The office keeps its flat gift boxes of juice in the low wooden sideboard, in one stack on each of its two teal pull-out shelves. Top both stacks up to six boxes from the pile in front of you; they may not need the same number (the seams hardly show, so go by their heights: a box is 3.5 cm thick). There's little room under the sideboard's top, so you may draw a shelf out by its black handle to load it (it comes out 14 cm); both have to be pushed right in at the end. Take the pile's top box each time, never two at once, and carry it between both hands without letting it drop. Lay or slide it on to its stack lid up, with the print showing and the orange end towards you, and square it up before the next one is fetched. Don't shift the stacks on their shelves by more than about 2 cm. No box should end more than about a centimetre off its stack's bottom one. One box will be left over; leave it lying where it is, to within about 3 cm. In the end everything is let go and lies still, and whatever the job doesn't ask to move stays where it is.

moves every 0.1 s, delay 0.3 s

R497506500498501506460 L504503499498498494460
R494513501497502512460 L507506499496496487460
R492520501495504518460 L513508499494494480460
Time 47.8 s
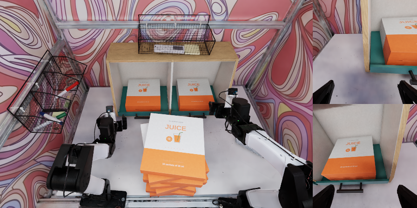C551 R579668390494542591599512501096 L440692388489533594599507509095

R492525501493505522476 L517507500493493476475
R491525501493506523484 L519505501493493474484
R491521501494507524500 L519506501493493474500
R491520502495507524500 L520507500493492474500
R492520502495507524500 L522508500492493473500
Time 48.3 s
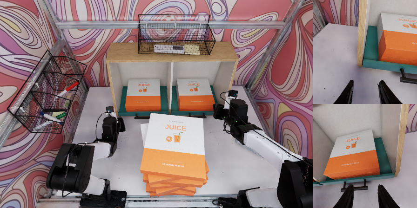C551 R577675390491547588596528494033 L445695388493542591598488513032

R492520502495507524500 L524509499492493473500
R492520502495507524500 L524509498492493473500
R492520501495507524500 L527509497492493473500
R492522501495507524500 L528507497492493473500
R493523499495507524500 L528505499493493473500
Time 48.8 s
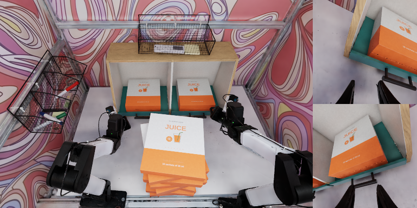C551 R574684390486552584584551483032 L453698387500550587589460523032

R494524499495508524500 L528504501493494473500
R494523500495508524500 L526503503493494473500
R493521502495508524500 L526503505493494473500
R492518505495507524500 L524502507494494473500
R492517507495507524500 L523503509494495473500
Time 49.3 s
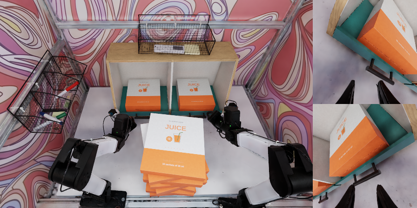C551 R571694389479555581566569470032 L463701387511555583571437532032

R492514509495507524500 L520502511494495472500
R492513511495507523500 L519499515495495472500
R491510513495507523500 L517497517496495472500
R491506517495507523500 L515497518496494472500
R492501521496507523500 L510499519496494473500
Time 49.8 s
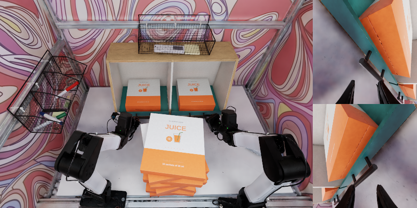C551 R568703390471557577542580457032 L470705389522558579546423544032

R493498522498507521500 L508499518496494476500
R495496517499505516500 L507496515498496481500
R496498514499504514500 L506495514498497484500
R497498513499504512500 L505495513499497486500
R497499514499504511500 L504498513499497486500
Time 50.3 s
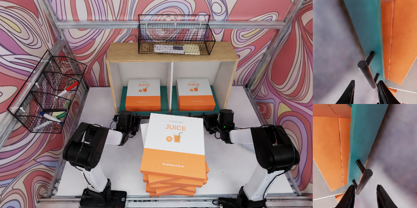C551 R565708394464556575519583447032 L474708393533556576520417552032

R498499513499503510500 L503499511499497488500
R497500511499503509500 L503500509498497489500
R497501509499503508500 L503499509498497490500
R498501508499503507500 L502498508499498492500
R498499507500502505500 L501498507500498494500
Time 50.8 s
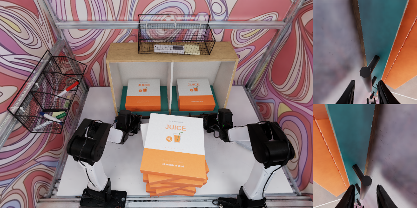C551 R564709396460554574507582443032 L475709395538554575507418556032

R498497507501501503500 L500497506501499496500
R499496506 L500496506501499497500
R499496506 L500496505
R499496506 L499496505
R499497505 L499497505
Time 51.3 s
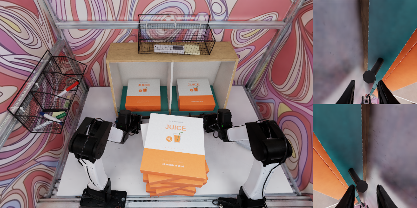C551 R563710397460554574501581441032 L476710396540554575502418558032

R499499503 L500498503
hold
hold
hold
hold
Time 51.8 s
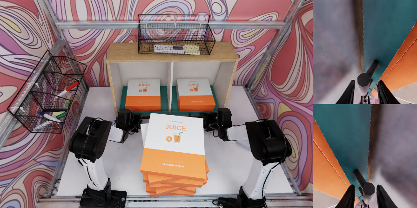C551 R563710398459552575500582443032 L476709397540552575500418557032

R500500500500500500468 L500500500500500500468
R500500500500500500468 L500500500500500500468
R500499500500500500487 L500497502502500500487
R500498501501500500488 L500496502502500500488
R500498499501500500488 L500497500502500500488
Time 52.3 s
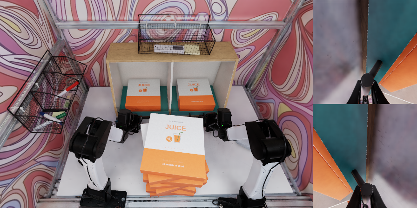C551 R563710398459553574500581442013 L476710397540553575500419558012

R500498497 L500497499502500500488
R500498496 L500497497
R500499494 L500497495
R501499494 L500497495
R501499494 L500497495
R501499494 L500497496
R500499494 L500497496
R500499494 L499497496
R501499495 L499497497
R501499496 L499497499
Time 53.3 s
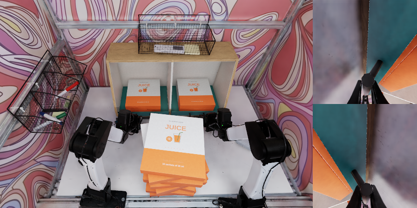C551 R563710398459553575500582442013 L476710396540553575500418558013

R501499496 L500497500
R500499497 L500497501
R501499498 L500497501
L500497501
L501497501
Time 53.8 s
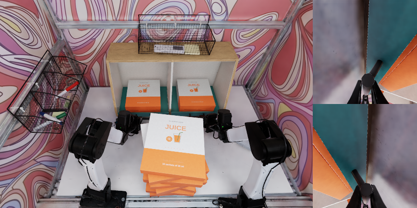C551 R563710397459552575500582443013 L476710395540552575500418557012

L501497501
L500497501
L500497501
L500497502
L500497502
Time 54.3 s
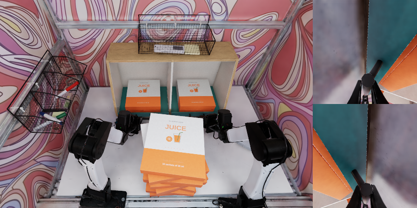C551 R563710396459552575500582443013 L476710395540553575500418558012

L500497502
L501497502
R500499506 L500499497
R500500511 L500500491
R500500513 L499501478
R500499514 L499501468500500500490
R500499514 L498501461
R500499513 L498502459498500500490
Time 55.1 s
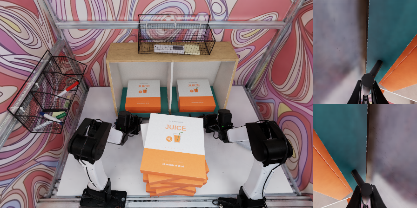C551 R563710396459553574500581442013 L476710393540553575500419558012

R500499513 L498501469
R500499512 L498501469
R500499512 L499502466499499501490
R500499512 L498502470
R500499512 L497502473
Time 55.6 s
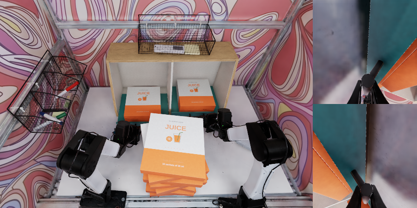C551 R563710397459554573500580441013 L476710377541555573500420560012

R500499509 L497501477499498501490
R499499505 L497502482
R499499504 L497502487
R499499497 L497501496
R499499490 L497501500
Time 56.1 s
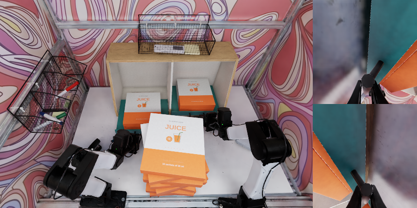C551 R563710398459554573500580440013 L476710364542556572500421562012

R499500476 L497501501
R499501462501500500490 L497501502
R499501450 L497501502
R500502445496500500490 L497501502
R501502453496500500490 L497501502
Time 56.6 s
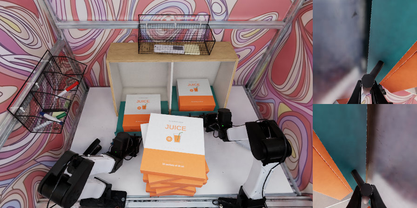C551 R563710395458552575500582443013 L476710362542556571500422562012

R501502455496500500490 L497501502
R500502458496500500490 L497501502
R499502458496500500490 L497501502
R500502464496500500490 L497501502
R501502469497501499490 L497501502
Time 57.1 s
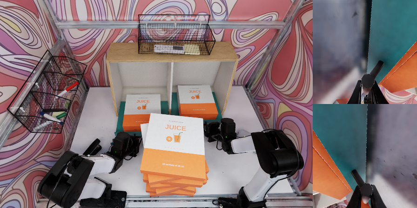C551 R563710380458553574500581441013 L476710362542556571500422562012

R501502473 L497501502
R501502475 L498501502
R501501478 L498501502
R501501480498501499490 L499501502
R501501482
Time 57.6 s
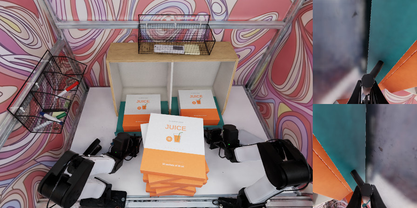C551 R563710371458555572500580440013 L476710362541556572500421561012

R501501482
R501501481
R501501482
R501501485
R501501488
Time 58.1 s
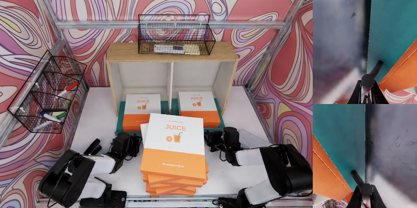C551 R563710368459556572500579439013 L476710363541555572500421561012

R501501489
R501501489
R501501489
R501501492
R501501496
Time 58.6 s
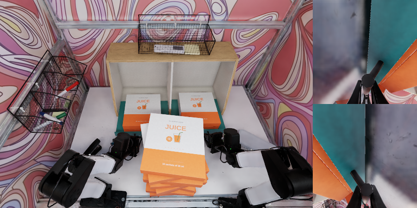C551 R563710366459556572500579439013 L476710363541555573500421561012

hold
hold
hold
R502498497499500500540 L498498497499500501540
R503496495499500500540 L497496494499500501540
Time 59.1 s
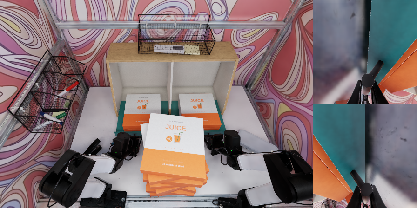C551 R563710364459556572500579438013 L476710363541555573500421561012

R501495485497495497540 L497496485497507505540
R497501474492490495540 L502500473493517509540
R495496467491485492536 L504493470493524512536
R494487464492481491517 L506485468494528513518
R493474465495479491500 L507474467496531513500
R492464467498478492500 L508469465497533513500
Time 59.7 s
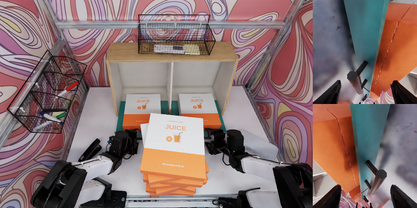C551 R564703361458554573506582443090 L472703364535555576507418556089

R491462465498478492500 L508467463497534513500
R491463462498477492500 L508466462497534513500
R491463461497478491500 L508465459497534513500
R491461460498478491500 L508462458497533512500
R491460460497478491500 L508462455497532512500
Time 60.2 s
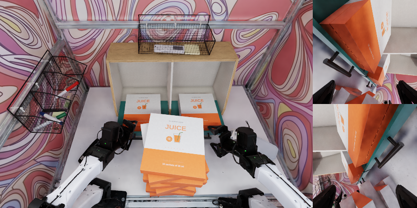C551 R563682352450552569526585455091 L469681361542555572535417543091

R491460460497479491500 L508462454496531513500
R491462461497479491500 L510464451496531513500
R491463461498480491500 L511466450495530513500
R489465463498480492500 L513469449495529513500
R488465466498481492500 L515472449494529513500
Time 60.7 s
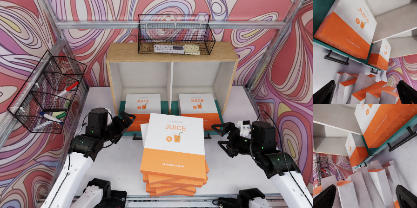C551 R562660341443553563545584470091 L467657354546559566562425524091

R483470470498481492500 L519476450494528512500
R479475475498481492500 L520479451494527512500
R475484478498482492500 L523487453495526512500
R474488482499483491500 L524491455495526512500
R472492484500483491500 L526498457496525512500
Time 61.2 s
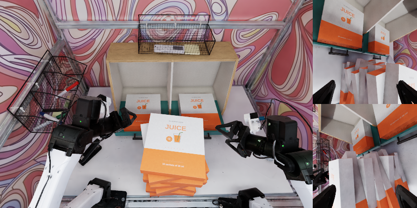C551 R558642330437554555559580488091 L471638343550565557579439501091

R472493487501484492500 L527501460496525512500
R471496488502484492500 L527508461497524511500
R470497487503484492500 L527511462499524511500
R470499486503484493500 L526518462499524510500
R471500487503486494500 L525520465499522510500
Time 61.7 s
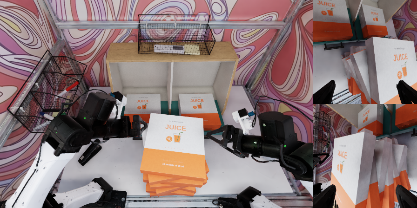C551 R547636322430558542566574507091 L482632332554572545584453474091

R479501493502490495500 L516517473497516507500
R481501495502492496500 L514519476496514507500
R483501495501492497500 L513521477496513506500
R484501494501492498500 L512521477495512506500
R486504496500494497500 L511521478494512505500
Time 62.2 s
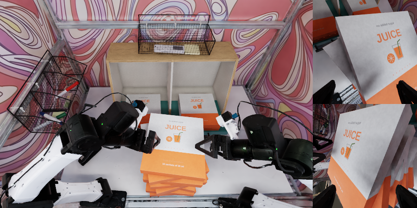C551 R538637315428562532569569522091 L491635324553576537582465454091

R487506498499495497500 L509519481494509505500
R488508498498495497500 L508519482493509505500
R492502498499496499500 L503511481494508501500
R497495496501497501500 L498504482494507498500
R497496496500497501500 L497502482494506497500
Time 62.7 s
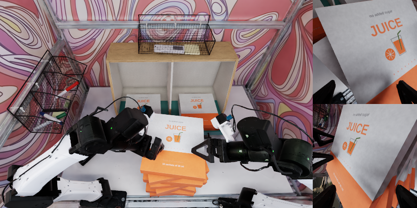C551 R535638313428563529569566528091 L495639321551579534580472447091

R496498497 L497503482494506497500
R495499498 L500506483493506499500
R494501499498497500500 L501508484493506500500
R494501499498497500500 L502509484493506500500
R493501499498497499500 L502509484493507500500
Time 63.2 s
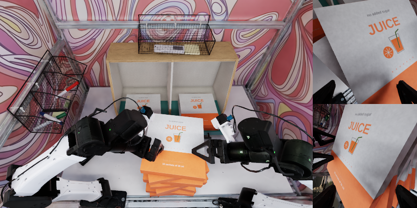C551 R536637312427562530568567530091 L494638321552577536579471446091

R494500499 L502508484493506500500
R496499499 L501505487494505499500
R497499498 L501502489495504499500
R499499498 L500502493496502500500
R500498498 L499502496
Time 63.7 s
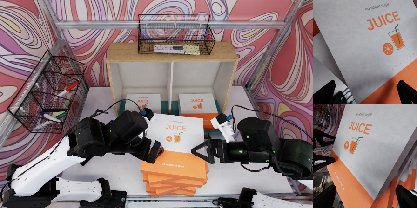C551 R535637313427562529569566530091 L495640319553579531577469445091

L499502498
hold
hold
R501502500
R501502500
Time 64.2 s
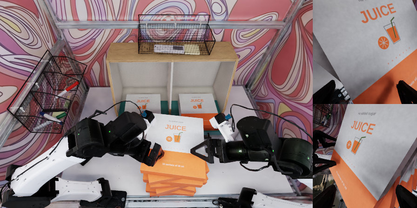C551 R534636312426562528568567531091 L495640317555579527576467444091

hold
L500499502
L500499502
L500499502
L500498501
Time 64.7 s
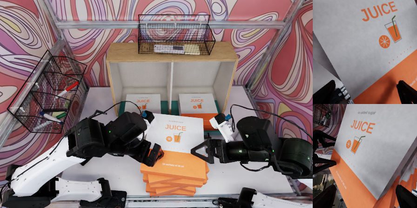C551 R535636312426562527568567531091 L495641316554580527576467444091

L500498501
R490498501502497502500 L513495498501503496500
R481496501503494503500 L527492495500505493500
R474487502506492507500 L536489493501509489500
R470480502509490511500 L540486493502511486500
R474477503510491509500 L535481495503511487500
R475474503511490508500 L532478495505512489500
R473467506510491510500 L530470497504513488500
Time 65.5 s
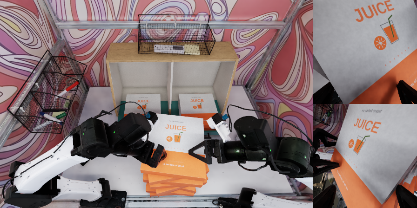C551 R533636312426562526567566534091 L497641316554580526575468443092

R471459508509491512500 L530463499503514486500
R467453517510492516500 L527460507504514482500
R462448525513492520500 L526462513504516480500
R459453531514491521500 L521467518505516480500
R457456535514490520500 L519470521506517481500
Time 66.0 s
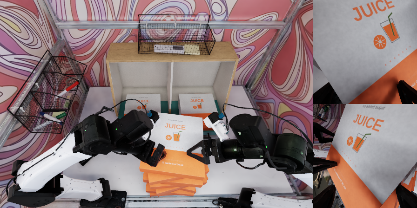C551 R531635313429565525570562537092 L496639318550582526576472441093

R457457537515489520500 L517472524506517481500
R457457538515489519500 L516473525506517482500
R457458539516489519500 L515473526506517481500
R458455537516488520500 L514474526507517482500
R457455539517488520500 L512474526507517482500
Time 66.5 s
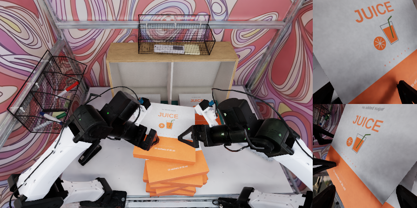C551 R524635327428565526569562537092 L489638331551581529578471444093

R457456539516488519500 L511475527508516482500
R456457540516488518500 L510476528508516483500
R456458540516488518500 L510477529508515483500
R463458526516488518500 L517476517508516483500
R463459525516488517500 L517476517508516483500
